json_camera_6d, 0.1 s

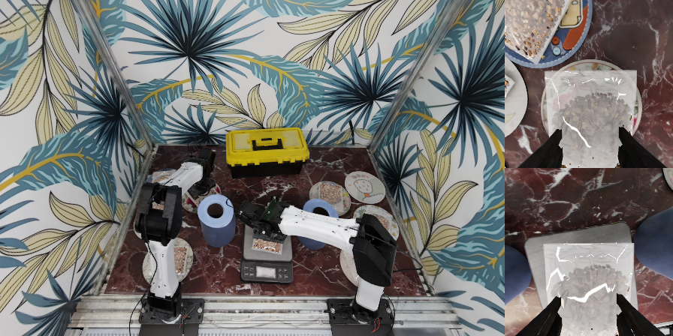R 61 234 828, 7 36 93, 98 14 -13, 59. L -224 99 983, -24 40 88, 72 -53 44, 59. Camera 880, 1 -62 -78
{"right": {"position": [0.061, 0.234, 0.828], "rotation": [0.177, -0.924, 0.340, 0.982, 0.141, -0.127], "gripper": 0.059}, "left": {"position": [-0.224, 0.099, 0.983], "rotation": [-0.649, -0.743, 0.162, 0.721, -0.534, 0.442], "gripper": 0.059}}

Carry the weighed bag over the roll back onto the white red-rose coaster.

{"right": {"position": [0.059, 0.237, 0.837], "rotation": [0.167, -0.933, 0.319, 0.983, 0.133, -0.124], "gripper": 0.045}, "left": {"position": [-0.224, 0.107, 0.997], "rotation": [-0.660, -0.734, 0.160, 0.712, -0.542, 0.447], "gripper": 0.045}}
